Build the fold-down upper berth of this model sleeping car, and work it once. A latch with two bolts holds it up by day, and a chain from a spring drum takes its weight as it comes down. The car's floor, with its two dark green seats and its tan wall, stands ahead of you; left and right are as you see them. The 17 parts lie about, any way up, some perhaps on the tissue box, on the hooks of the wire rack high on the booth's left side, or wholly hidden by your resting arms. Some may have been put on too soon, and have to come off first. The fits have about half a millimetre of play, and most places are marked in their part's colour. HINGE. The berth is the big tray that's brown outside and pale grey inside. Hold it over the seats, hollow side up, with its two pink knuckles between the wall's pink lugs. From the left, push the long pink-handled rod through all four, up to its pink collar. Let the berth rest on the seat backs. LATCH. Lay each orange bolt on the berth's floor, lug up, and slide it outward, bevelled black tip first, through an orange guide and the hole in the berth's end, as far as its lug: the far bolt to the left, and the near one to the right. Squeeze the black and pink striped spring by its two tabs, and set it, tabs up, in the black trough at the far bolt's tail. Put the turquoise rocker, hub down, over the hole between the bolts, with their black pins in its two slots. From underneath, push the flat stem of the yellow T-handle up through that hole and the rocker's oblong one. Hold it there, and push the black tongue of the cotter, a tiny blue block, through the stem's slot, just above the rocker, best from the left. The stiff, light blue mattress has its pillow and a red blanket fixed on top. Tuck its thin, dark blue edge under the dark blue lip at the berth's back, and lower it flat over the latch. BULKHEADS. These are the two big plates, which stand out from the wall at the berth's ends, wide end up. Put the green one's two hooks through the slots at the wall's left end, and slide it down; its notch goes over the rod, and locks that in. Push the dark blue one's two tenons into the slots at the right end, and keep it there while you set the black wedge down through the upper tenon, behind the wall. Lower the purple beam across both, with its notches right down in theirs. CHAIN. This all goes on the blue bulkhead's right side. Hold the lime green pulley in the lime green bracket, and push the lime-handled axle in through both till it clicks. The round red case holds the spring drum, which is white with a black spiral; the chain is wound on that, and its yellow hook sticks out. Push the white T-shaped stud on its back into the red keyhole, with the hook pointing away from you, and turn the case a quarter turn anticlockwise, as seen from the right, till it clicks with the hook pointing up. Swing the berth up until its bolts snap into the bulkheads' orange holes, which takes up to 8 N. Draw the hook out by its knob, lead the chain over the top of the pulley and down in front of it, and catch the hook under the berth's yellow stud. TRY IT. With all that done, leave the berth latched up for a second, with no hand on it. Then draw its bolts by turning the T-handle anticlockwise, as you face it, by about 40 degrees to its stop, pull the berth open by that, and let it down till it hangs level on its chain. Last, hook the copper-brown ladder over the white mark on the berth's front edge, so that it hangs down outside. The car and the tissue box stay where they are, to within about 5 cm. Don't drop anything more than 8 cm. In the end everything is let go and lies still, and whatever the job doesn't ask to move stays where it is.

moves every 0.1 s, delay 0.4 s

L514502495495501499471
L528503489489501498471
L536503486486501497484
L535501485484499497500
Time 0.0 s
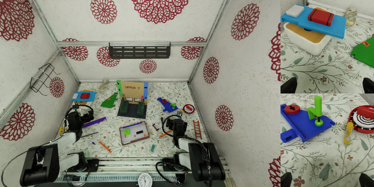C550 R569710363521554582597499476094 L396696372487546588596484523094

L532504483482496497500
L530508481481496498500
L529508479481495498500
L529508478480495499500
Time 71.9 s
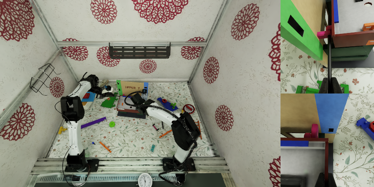C550 R507687384508574567599499488004 L446688406580559506490524403005

L516496497503500504496
L517496497503500505496
L519496497502500505496
L520496497503500505496
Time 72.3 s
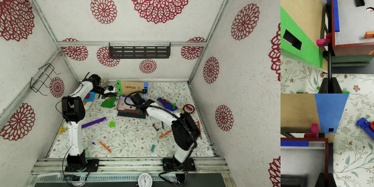C550 R507687384508574567599500488004 L450688406580559506490524403005

L517496497502500505496
L513496498502500504496
L510496498502500504496
L510496498503500504496
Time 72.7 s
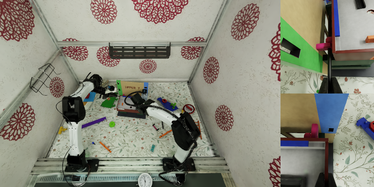C550 R507687384508574567599500488004 L452687405580559506489524403005

L510496498502500505496
L510496498502500504496
L509497498503500504496
L505497498502500503496
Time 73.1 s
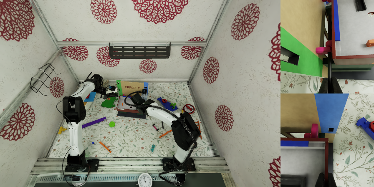C550 R507687384508574567599500488004 L453687405580559506489524403005

L500498499
L499499499
hold
hold
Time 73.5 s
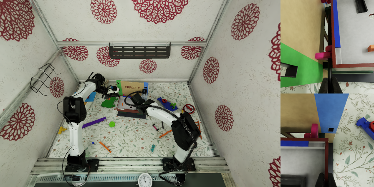C550 R507687384508574567599500488004 L456687405579562507488526404005

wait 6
R500501500502500500497 L499499499500500500526
R500502500504500499497 L499499499500500500526
R500503500506500499497 L487501503501500499519
R502503500507501499497 L472504513504499498500
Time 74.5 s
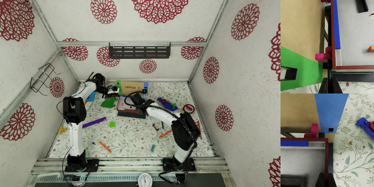C550 R507687384508574567599500488004 L456687405578562507488526404005

R502502500506501498497 L473506515504498498500
R502501500506501498497 L467508519505498498500
R502501500506501498497 L469511519505499498500
R502502500506501498497 L471514519505500498500
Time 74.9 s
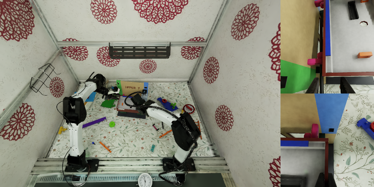C550 R507687385508572569599500488004 L457686401578562502486521403030

R502501500505501498497 L477518517503499498500
R502500500504501498497 L479520516
R502500500503501498497 L481519515
R502500500 L480518516503500499500
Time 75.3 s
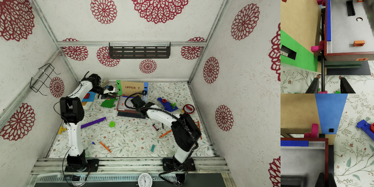C550 R507688384508570571599501488004 L449684402580560504488523403030

R502500500 L479518517503499499500
R502500500 L479519517503499499500
R502500500 L480519515
R502500500 L481519515
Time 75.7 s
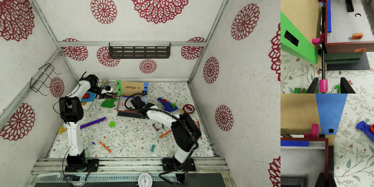C550 R507688384509568573599500488004 L445685402581559504488522403030

R502500500 L483518515
R502500500 L485518515
R502500500 L487518514
L488518514
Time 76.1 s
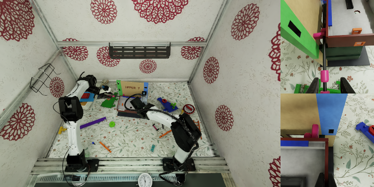C550 R507688384509567574599500488004 L442685403581558504488523403030

L488518515
L488518515
L490516513
L494510509
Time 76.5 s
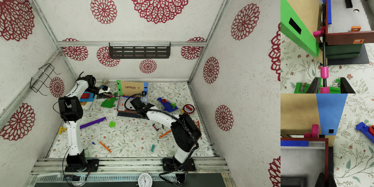C550 R507688384509567574599500488004 L441685403582558503487523404030

L498503506
L500499503
hold
hold
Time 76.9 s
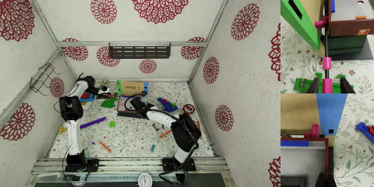C550 R507688384509567574599500488004 L438689406582558504489523403030

hold
hold
hold
hold
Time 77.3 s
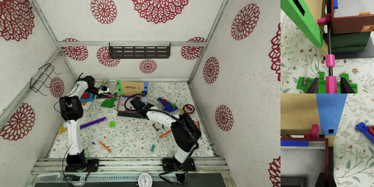C550 R507688384509567574599499488004 L438690407582558506489526404030

hold
hold
hold
hold
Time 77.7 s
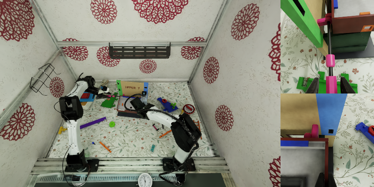C550 R507688384510566574599499488004 L438690407582558506489526404030

hold
hold
hold
hold
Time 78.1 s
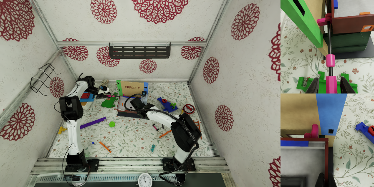C550 R507688384510566574599499488004 L438690407582558506489526404030

L500500499499500500470
L500500499499500500470
L500500499499500500487
L500500499499500500488
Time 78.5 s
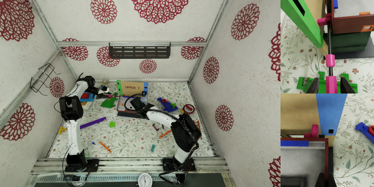C550 R507688384510566574599499488004 L438690407582558506489526404030

L500500499499500500488
hold
hold
hold
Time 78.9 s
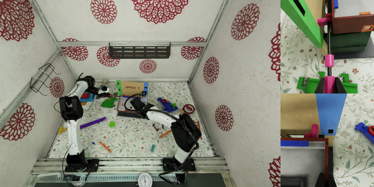C550 R507688384510566574599499488004 L438689407582558506489526404013

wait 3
L506499499500500503490
L511496498500500506490
L514496498501500506490
L518496498502500506490
L519496498503501505490
L514497498503501504490
L511498498502500504490
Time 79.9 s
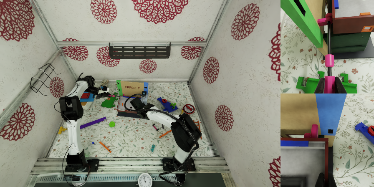C550 R507688384510566574599499488004 L438689407581558506490524403013

L510498497502500503490
L511498497502500503490
L513498498503500503490
L514498497503501503490
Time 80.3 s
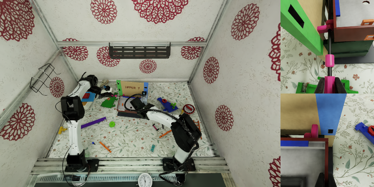C550 R507688384510566574599499488004 L443689407580560505489524404013

L512498498503500503490
L508498498502500503490
L505498498502500503490
L504498499502500503490
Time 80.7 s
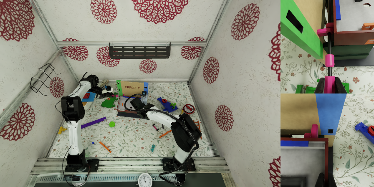C550 R507688384510566574599499488004 L445689407580560506489524403014

L504498499502500503490
L504498499502500503490
L503499499502501503490
L502499499
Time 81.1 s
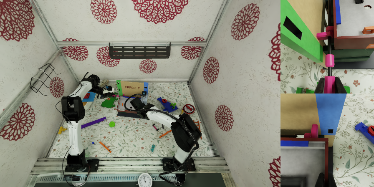C550 R507688384510566574599499488004 L447689406580560506489524403014

hold
hold
hold
hold
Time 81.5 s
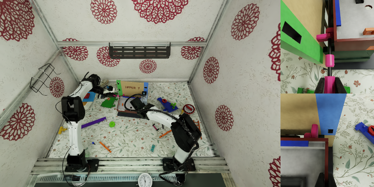C550 R507688384510566574599499488004 L448688406578562506488525404014

hold
L503500499
R499501500 L505500498
L507500498
L509500497
L510499497499500498490
L511499496
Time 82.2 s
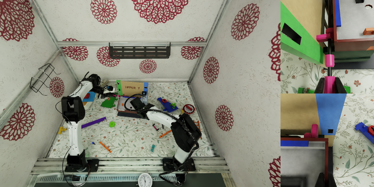C550 R507688384510566574599499488004 L448688406578562507488525404014

L511500496498500497490
L510500496498500496490
L509500497499501496490
L508500497499502496490
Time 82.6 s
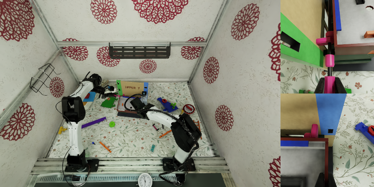C550 R507688384510566574599499488004 L450688406577563507487526404014

L508499497499502497490
L507499497499502497490
L507499497499501498490
L507498496499500499490
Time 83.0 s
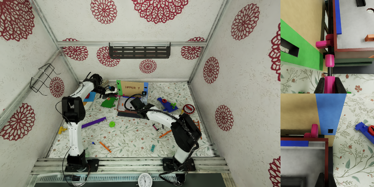C550 R507688384510566574599499488004 L451688406578562508488526404014

L507498497
L506498497499501500490
L505498497
L505498498499502499490
L505499497
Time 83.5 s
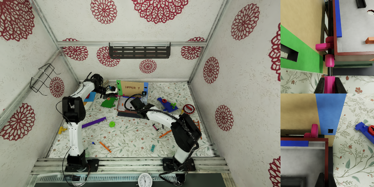C550 R507688384510566574599499488004 L452688406578563508488526404014

L505499497498501497490
L503500498498501498490
L500501499499500499490
hold
hold
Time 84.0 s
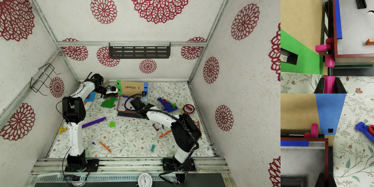C550 R507688384510567574599499488004 L453688406577563508488526404014

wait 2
L504500498504501498490
L508499497508501498490
L508498496508501498490
L508498497510501498490
L509499496511502498490
L510499496504502498490
L510499496494502499490
L511499496487502500490
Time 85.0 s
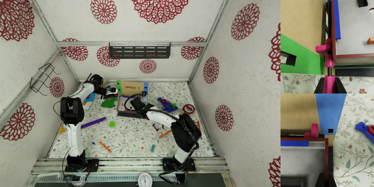C550 R507688384510567574599499488004 L453688406578561513489534407014

L512499495483502500490
L509500496487501500490
L506501498492500501490
L505501498496500500490
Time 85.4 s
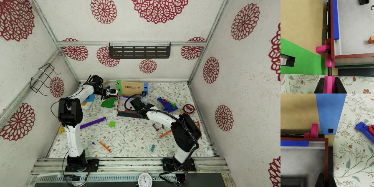C550 R507688384510567574599499487004 L453688406578561516489538408014

L505501499496500500490
L505501499496500500490
L505501498496500499490
L505501499497501499490
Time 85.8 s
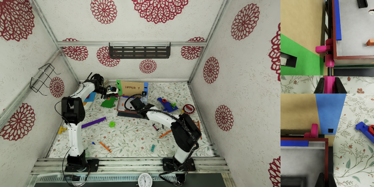C550 R507688384510567574599499487004 L453688406577563510488529405014

L505501499497501499490
L505501498497501499490
L505501499
L505501499
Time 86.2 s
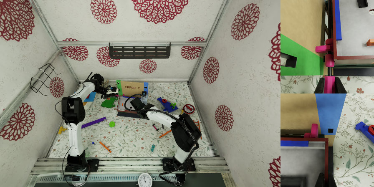C550 R507688384510567574599499487004 L453688406576564510488529405014

L505501499
L504501499
L502501499
hold
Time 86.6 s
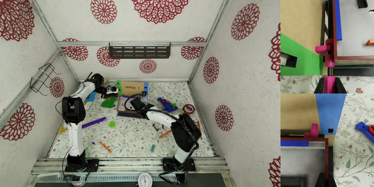C550 R507688384510567574599499487004 L453688406576564509488527404014

hold
hold
R501500500500500501521
R501500500500500500521
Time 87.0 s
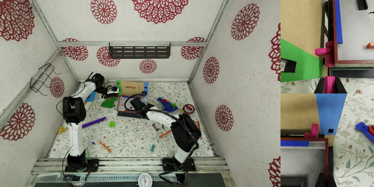C550 R507688384510567574599499488004 L454688405576564508488526404014

R501501499500500500515
R504504496497500498500
R505505495497500497500
R505505495497500497500
R504498487497500498500
R502489479497500498500
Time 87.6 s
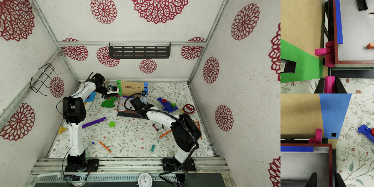C550 R505687386508564576599503488023 L454688405576564508488526404013

R501481473
R499475471
R500481480
R502490489
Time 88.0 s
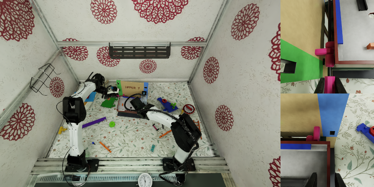C550 R506687384509566575599500488023 L454688405576564508488526404013

R504498495
R503500497
R501499498
R500498499
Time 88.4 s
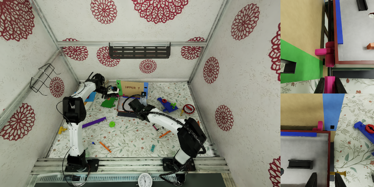C550 R505681377508566575599500489023 L454688405576564508488526404013

R500498499
R499498500
hold
hold
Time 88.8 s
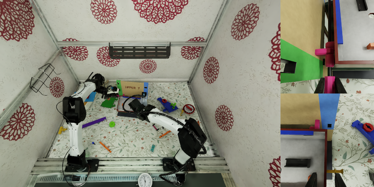C550 R506681376510567574599499488023 L454688405577564508488526404013

hold
hold
hold
L504499498504501499490
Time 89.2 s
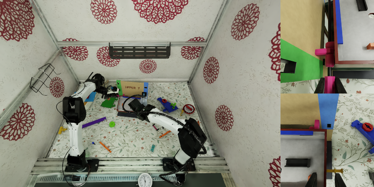C550 R506681376510567574599500487023 L454688405577563508488526404013

L507498497507501498490
L509498496508501498490
L509498496511501499490
L508498496512501499490
L508498496504501500490
L508498496494501501490
L508498496487501502490
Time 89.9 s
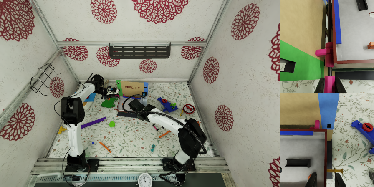C550 R506681376510567574599500487023 L454688405579560512489534407013

L509498496483501503490
L506499496487500503490
L503500498493499503490
L500501499497499503490
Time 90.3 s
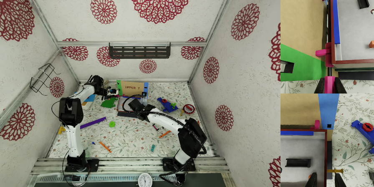C550 R506681376510567574599500487023 L455688406579559515489538408013

L500501499498499503490
L500501499498499503490
L500501499498499503490
L500501499498499503490
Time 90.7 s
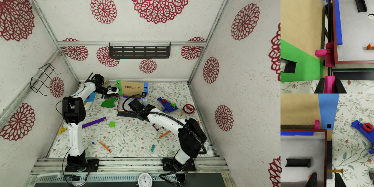C550 R506681376510567574599500487023 L455688405578562509488528405013

L500501499498499503490
L500501499499499502490
L500501500500500501490
L500501499500500501522
L500501500500500501522
L500501501500499501517
L497498509504497500500
L497498509503497500500
L496497509503497500500
L488489507503497500500
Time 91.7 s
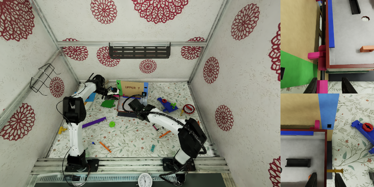C550 R506681376510567574599500487023 L456689403578562505486525404034

L479482506503498500500
L473476504503498500500
L467470503503499500500
L475477502503499500500
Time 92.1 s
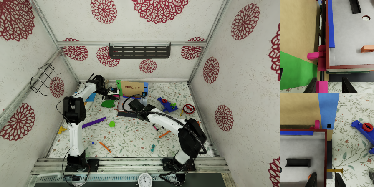C550 R506681376510567574599500487023 L456689403578562505486525404034

L486483500503501500500
L495492499
L497492501
L498492503504500499500
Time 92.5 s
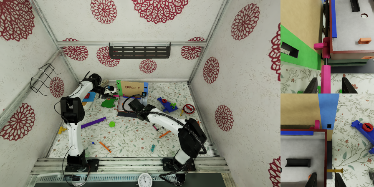C550 R506681376510567574599500487023 L449684404578562507488526404034

L498492504504500499500
L499492504504500499500
L500492504504500499500
L499493503503500499500
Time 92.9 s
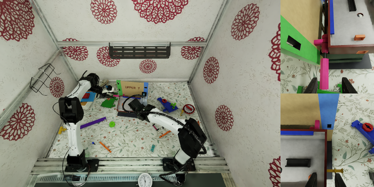C550 R506681376510567574599500487023 L447683403578563506488524404034

L499494503
L499495502
L499497501
hold
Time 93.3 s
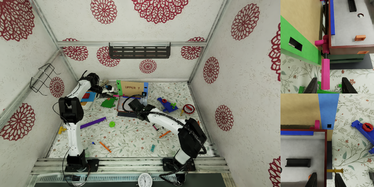C550 R506681376510567574599500487023 L447683403578562507487526404034

hold
hold
hold
hold
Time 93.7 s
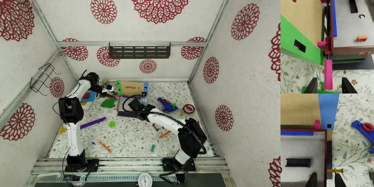C550 R506681376510567574599500487023 L447682404578562508487528405034

hold
L497503485499500503500
L494507471498500505500
L491510459498500507500
L488510459500500510500
L487513461500500511500
L489513476501500510500
L488515475500501510500
L487518471499501510500
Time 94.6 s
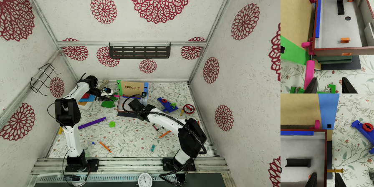C550 R506681376510567574599500487023 L446683394577563505487523404034

L486520460497501511500
L488514469498501510500
L488513470499501510500
L487516468499501511500
